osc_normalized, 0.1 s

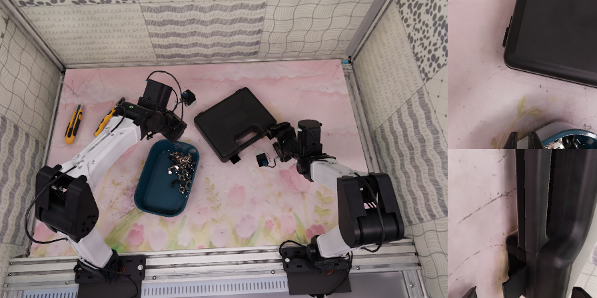R 389 -216 52, 66 41 -63, 54 32 78, 72. L 402 88 121, 32 -34 -89, -72 -69 1, 11. Camera -8 -29 924, 38 -2 -92, -5 -100 0

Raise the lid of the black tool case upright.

[0.000, 0.000, 0.000, 0.000, 0.000, 0.000, -0.58, 0.015, 0.074, -0.012, -0.008, -0.013, 0.026, 0.63]
